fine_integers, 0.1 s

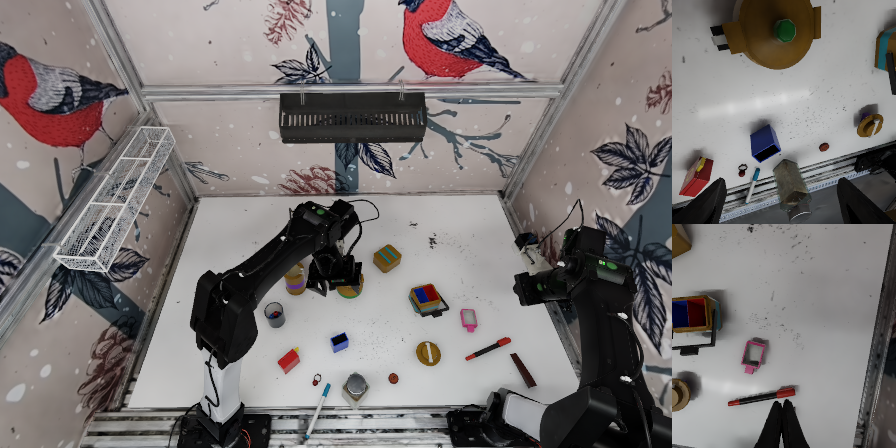R 252 -376 191, 41 7 -91, 16 -99 0, 0. L 272 40 160, -15 -24 -96, -8 -96 25, 78. Camera -119 49 883, 64 0 -77, -1 -100 -1
25162,-37604,19054,-30266,-2459,-6505,0,27222,3959,15992,28819,-1439,-1983,7848

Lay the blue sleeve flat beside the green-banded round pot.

25149,-37606,19050,-30263,-2457,-6477,0,23571,4666,14488,28567,3778,-5049,6713
